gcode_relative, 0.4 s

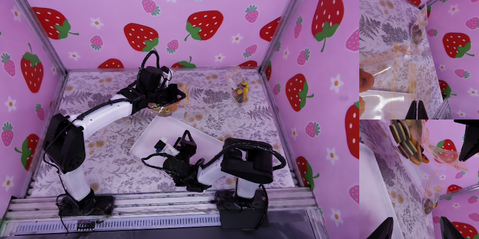R 233 -82 132, 99 -9 -9, 4 -46 89, 59. L 366 -83 237, 37 -78 -49, -26 -60 75, 3. Camera -182 -36 913, 54 -4 -84, -4 -100 2

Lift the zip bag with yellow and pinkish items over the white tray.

T1 G91 G1 X22.5 Y-35.9 Z4.5 A9.8 B3.1 C-3.5 S50.3
T2 G91 G1 X-23.9 Y13.3 Z-9.1 A1.8 B-3.0 C-8.3 S0.0
